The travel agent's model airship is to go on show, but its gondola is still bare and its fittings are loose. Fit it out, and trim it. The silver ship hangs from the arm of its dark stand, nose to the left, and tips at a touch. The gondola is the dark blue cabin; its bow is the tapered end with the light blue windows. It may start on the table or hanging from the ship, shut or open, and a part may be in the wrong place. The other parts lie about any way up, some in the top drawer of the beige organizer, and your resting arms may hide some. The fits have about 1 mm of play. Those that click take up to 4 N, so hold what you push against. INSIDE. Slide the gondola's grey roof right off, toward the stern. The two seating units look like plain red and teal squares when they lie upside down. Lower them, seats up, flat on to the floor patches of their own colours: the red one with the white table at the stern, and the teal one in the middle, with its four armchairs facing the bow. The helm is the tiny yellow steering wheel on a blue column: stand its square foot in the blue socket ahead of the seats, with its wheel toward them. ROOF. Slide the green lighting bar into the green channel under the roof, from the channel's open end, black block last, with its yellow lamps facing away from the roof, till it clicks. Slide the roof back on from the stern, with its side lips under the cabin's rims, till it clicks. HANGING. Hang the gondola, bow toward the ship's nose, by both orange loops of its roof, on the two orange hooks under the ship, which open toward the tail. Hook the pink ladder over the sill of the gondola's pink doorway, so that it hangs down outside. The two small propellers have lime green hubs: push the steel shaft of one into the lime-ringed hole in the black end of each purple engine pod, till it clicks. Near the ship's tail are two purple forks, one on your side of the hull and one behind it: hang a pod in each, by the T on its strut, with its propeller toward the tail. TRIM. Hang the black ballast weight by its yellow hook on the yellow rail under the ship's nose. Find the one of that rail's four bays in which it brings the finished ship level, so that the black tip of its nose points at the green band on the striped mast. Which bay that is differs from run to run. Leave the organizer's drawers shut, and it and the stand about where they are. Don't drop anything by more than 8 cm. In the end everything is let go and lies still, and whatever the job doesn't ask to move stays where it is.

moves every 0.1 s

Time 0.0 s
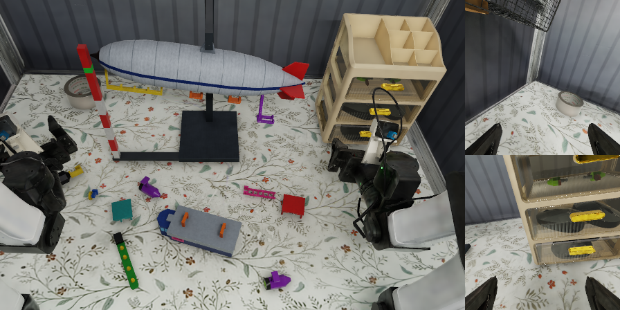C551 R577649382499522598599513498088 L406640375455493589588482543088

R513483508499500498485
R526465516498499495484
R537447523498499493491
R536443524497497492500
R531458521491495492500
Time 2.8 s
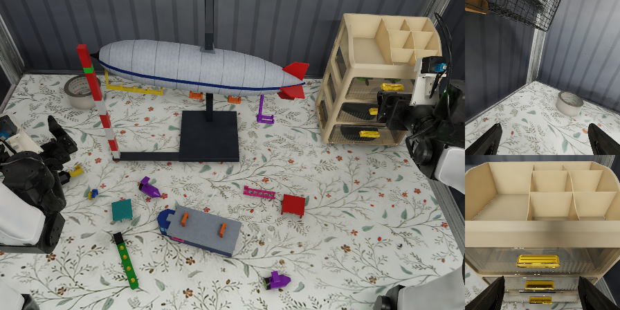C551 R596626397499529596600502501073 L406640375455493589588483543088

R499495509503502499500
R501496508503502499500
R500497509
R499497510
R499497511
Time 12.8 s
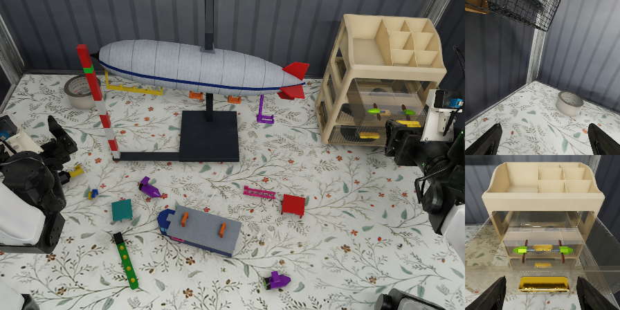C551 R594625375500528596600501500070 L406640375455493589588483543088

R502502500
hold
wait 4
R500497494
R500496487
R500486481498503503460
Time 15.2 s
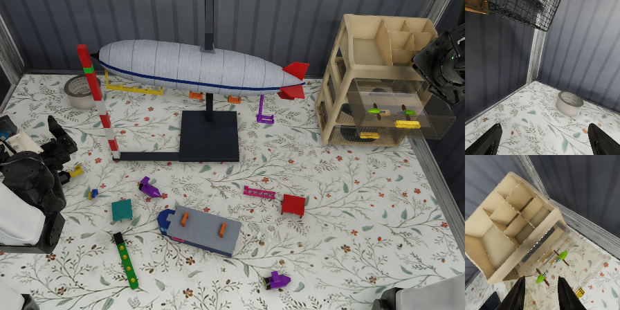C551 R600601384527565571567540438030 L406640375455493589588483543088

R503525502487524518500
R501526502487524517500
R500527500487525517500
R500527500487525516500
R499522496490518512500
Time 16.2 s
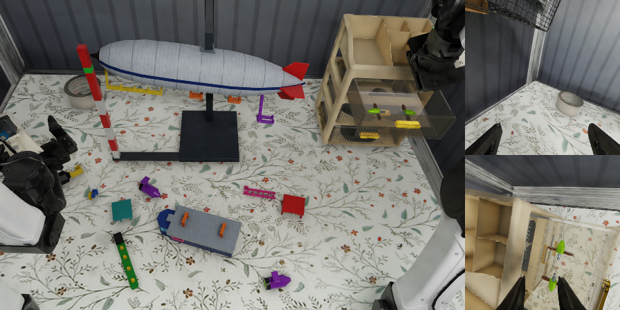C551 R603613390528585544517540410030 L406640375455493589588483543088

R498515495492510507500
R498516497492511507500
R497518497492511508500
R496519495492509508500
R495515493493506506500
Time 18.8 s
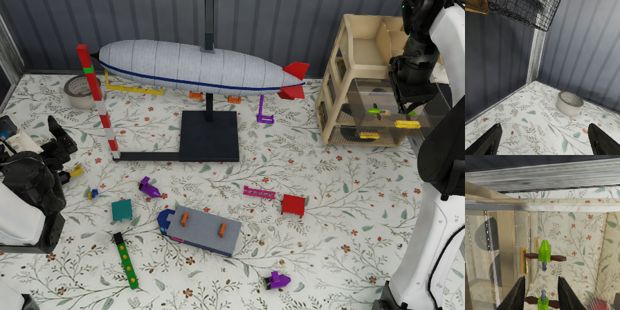C551 R601631391523596516501517401030 L406640375455493589588483543088

R500509500495500497500
R500506500497500497500
R501502500498500497500
R502499499
R502499499
R502499499
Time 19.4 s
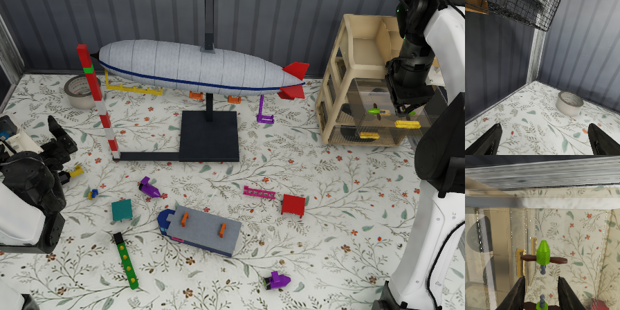C551 R601633391523596514501514401030 L406640375455493589588483543088

R502499499
R502499499
hold
hold
hold
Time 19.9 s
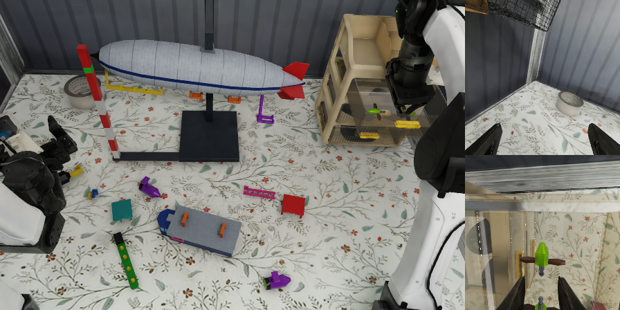C551 R602633390525596513501513401030 L406640375455493589588483543088

R500503501
R500506501499499500500
R501508501
R501510501
R501513501
R501513502
R502509502
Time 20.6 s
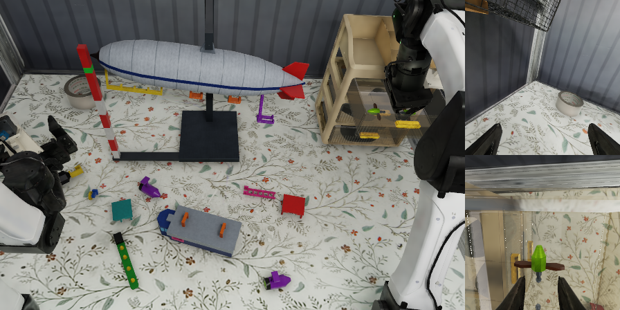C551 R602636390525596511501511401030 L406640375455493589588483543088

R502506502
R502503502
R501503501
R501503500
R501503500
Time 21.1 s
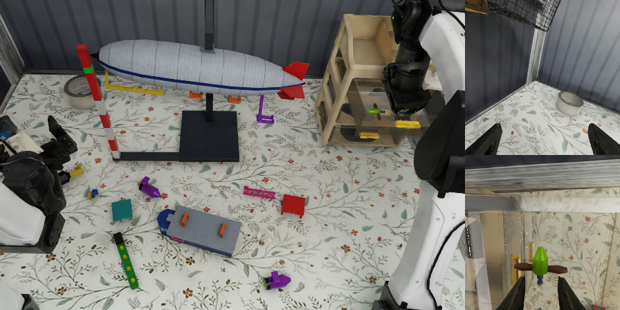C551 R602636390525596511501511401030 L406640375455493589588483543088

R501502500
hold
hold
hold
R500501500499499500470
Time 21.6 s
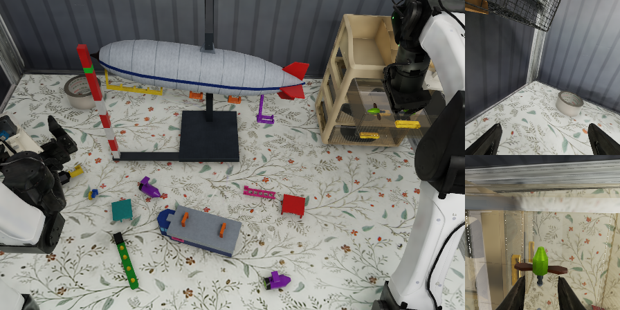C551 R602637391526596512502512401021 L406640375455493589588483543088

R500501500499499500470
R500500500499500500488
hold
hold
hold
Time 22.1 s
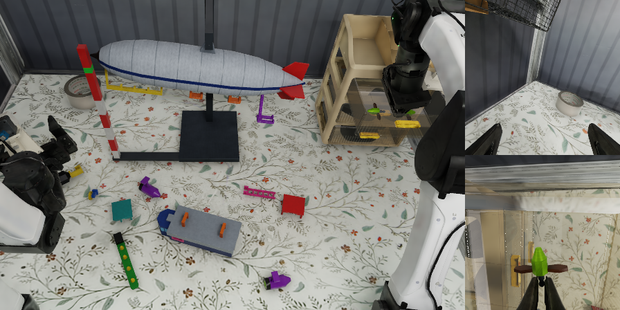C551 R602637391526596512502512401005 L406640375455493589588483543088

hold
hold
hold
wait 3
R500492499502500500496
R500485499503500500496
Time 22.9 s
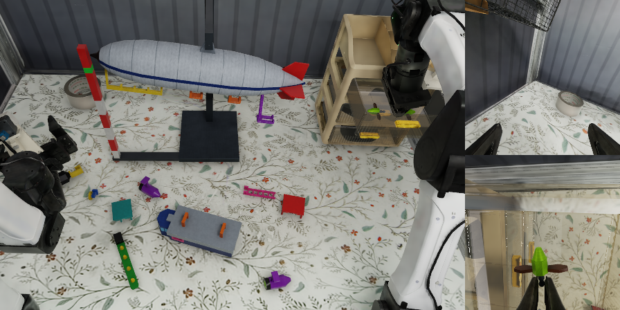C551 R602637391526596512502511401005 L406640375455493589588483543088

R500478499505500500496
R499472499507500500496
R499471497508500500496
R499468495509500500496
R499464495512500500496
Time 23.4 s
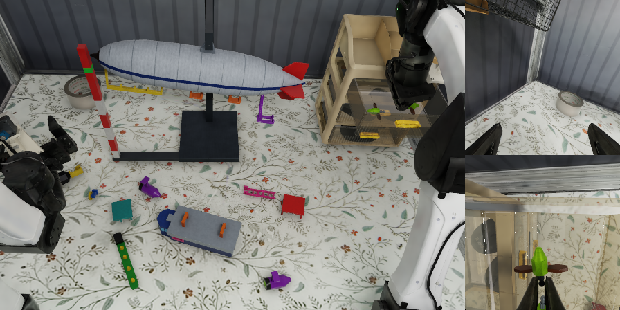C551 R602631391526595515502515401005 L406640375455493589588483543088

R498459494515500500496
R496456487515501499496
R494459480514501499496
R490468471510502498496
R488476464507504498496
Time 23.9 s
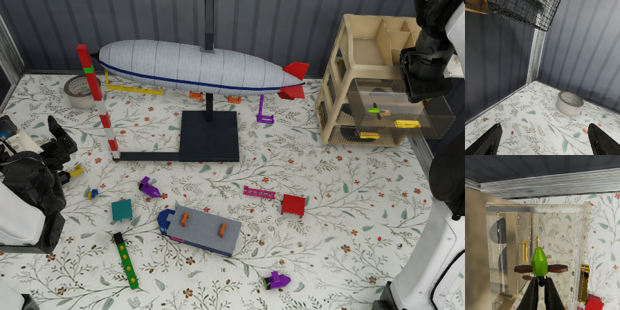C551 R601620385527593525502525403005 L406640375455493589588483543088

R485480461505504497496
R483488460504505497496
R483494457503505497496
R483499456502506497496
R484505458502506497496
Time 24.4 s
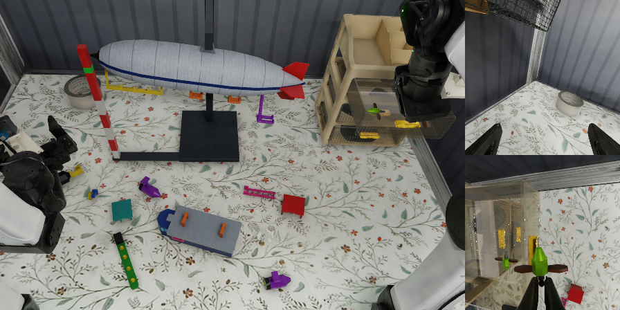C551 R593618367531592524499525403005 L406640375455493589588483543088

R485510461502506497496
R485514462502506498496
R491508476504505498496
R492510478505505499496
R493515477505505499496
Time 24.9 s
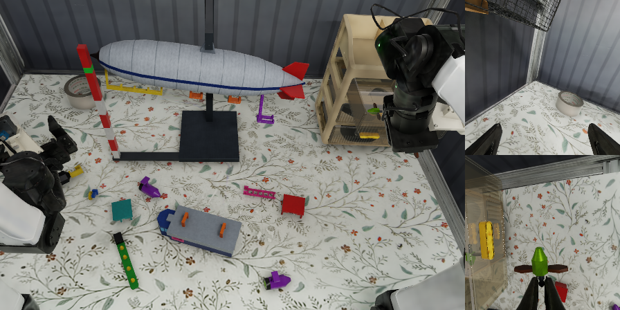C551 R588625354534592520496522403005 L406640375455493589588483543088

R490523470503504499496
R493514479504504500496
R499516481504504501496
R503521481503504501496
R504530473501503502496
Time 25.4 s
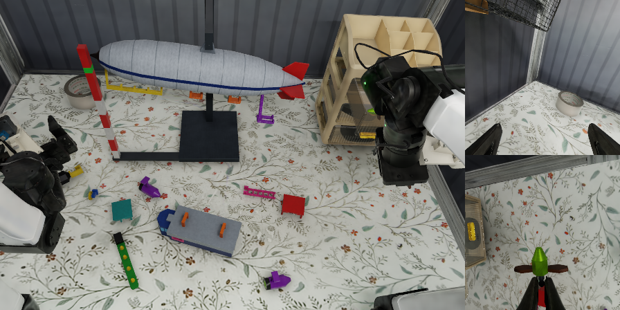C551 R586634344535592516494520402005 L406640375455493589588483543088

R506533477501502503496
R508535483501501505496
R510538488501501506496
R505541495501498507496
R501542501501496508496
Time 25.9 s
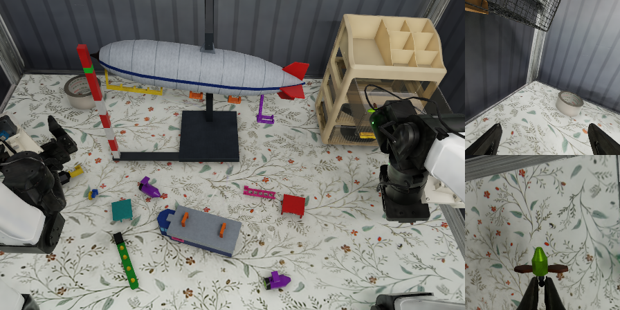C551 R591650335532594510489514402005 L406640375455493589588483543088

R498540505502495508496
R497529508503496506496
R495526508503496505496
R494523508503497505496
R494523506502497505496
